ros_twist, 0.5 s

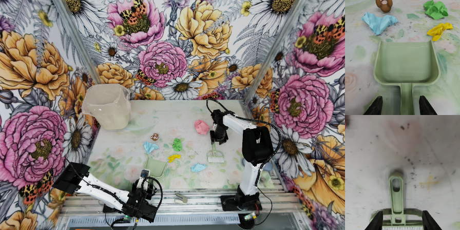R 331 -233 40, -11 0 -99, -4 -100 1, 47. L 106 184 54, 80 -20 -57, -26 -96 -3, 47. Camera -125 56 884, 64 -1 -77, -1 -100 0

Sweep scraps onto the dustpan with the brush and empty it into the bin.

right_twist: {linear: {x: -0.002, y: 0.001, z: -0.032}, angular: {x: 0.00, y: 0.00, z: 0.00}}
right_gripper: {position: 0.046}
left_twist: {linear: {x: 0.001, y: 0.001, z: -0.048}, angular: {x: 0.01, y: 0.00, z: 0.00}}
left_gripper: {position: 0.046}
